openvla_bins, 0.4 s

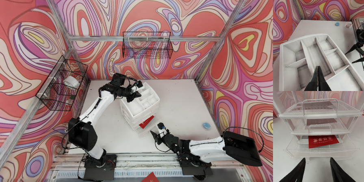R 127 271 805, -56 -32 77, 81 -43 41, 56. L 20 30 769, 79 19 58, 22 80 -56, 0. Camera 879, 0 -63 -77

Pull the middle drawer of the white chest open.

115 102 124 132 124 131 153 128 128 128 128 129 128 0
